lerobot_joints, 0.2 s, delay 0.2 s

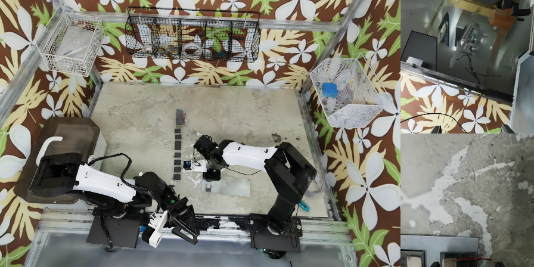R joints 54 100 57 -37 -4 -38, 177 -30 31, 2 18 -98, 100 4 2, 40. L joints -84 68 17 65 49 64, -95 -4 274, -69 -70 16, -30 8 -95, 43. Camera -169 -16 926, 52 3 -85, 9 -100 2
{"right_j1.pos": 53.8, "right_j2.pos": 100.0, "right_j3.pos": 57.4, "right_j4.pos": -37.4, "right_j5.pos": -4.3, "right_j6.pos": -38.0, "right_grip.pos": 44, "left_j1.pos": -84.4, "left_j2.pos": 67.9, "left_j3.pos": 17.1, "left_j4.pos": 65.3, "left_j5.pos": 49.1, "left_j6.pos": 64.0, "left_grip.pos": 47}

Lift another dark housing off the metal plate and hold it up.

{"right_j1.pos": 54.2, "right_j2.pos": 101.2, "right_j3.pos": 57.4, "right_j4.pos": -37.7, "right_j5.pos": -3.7, "right_j6.pos": -37.6, "right_grip.pos": 42, "left_j1.pos": -84.4, "left_j2.pos": 67.9, "left_j3.pos": 17.1, "left_j4.pos": 65.3, "left_j5.pos": 49.1, "left_j6.pos": 64.0, "left_grip.pos": 48}
